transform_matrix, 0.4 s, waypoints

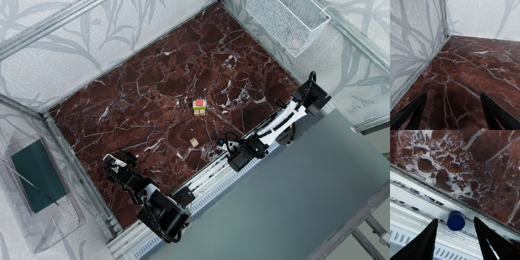R 20 -61 22, 21 11 -97, 51 -86 1, 61. L 312 395 70, 88 26 -40, 29 -96 0, 92. Camera -10 188 1064, 21 -16 -96, -60 -80 0
right matrix: 0.835 0.509 0.209 0.020 0.497 -0.861 0.111 -0.061 0.236 0.011 -0.972 0.022; gripper: 0.061
left matrix: 0.380 0.285 0.880 0.312 0.110 -0.958 0.264 0.395 0.919 -0.003 -0.395 0.070; gripper: 0.092

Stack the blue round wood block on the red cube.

right matrix: 0.834 0.509 0.213 0.021 0.497 -0.861 0.108 -0.061 0.239 0.016 -0.971 0.019; gripper: 0.062
left matrix: 0.379 0.285 0.880 0.312 0.110 -0.958 0.263 0.395 0.919 -0.004 -0.395 0.070
